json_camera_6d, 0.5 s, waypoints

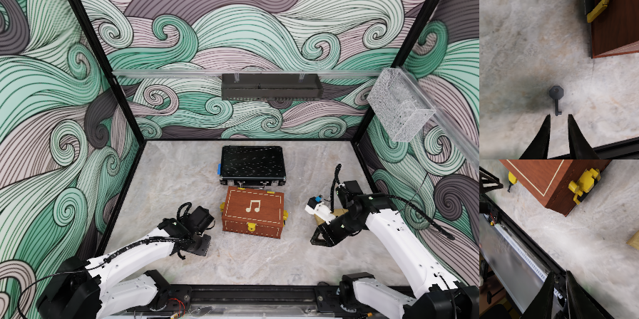R 244 260 736, -50 58 64, 74 -10 66, 19. L -142 307 822, 10 43 90, 96 19 -20, 25. Camera 871, 0 -65 -76
{"right": {"position": [0.244, 0.260, 0.736], "rotation": [-0.449, -0.805, 0.387, 0.744, -0.097, 0.661], "gripper": 0.019}, "left": {"position": [-0.142, 0.307, 0.822], "rotation": [0.260, -0.881, 0.395, 0.961, 0.195, -0.197], "gripper": 0.025}}

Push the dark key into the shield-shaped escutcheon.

{"right": {"position": [0.245, 0.260, 0.736], "rotation": [-0.449, -0.806, 0.387, 0.744, -0.097, 0.661], "gripper": 0.019}, "left": {"position": [-0.147, 0.313, 0.823], "rotation": [0.258, -0.874, 0.411, 0.964, 0.204, -0.171], "gripper": 0.024}}
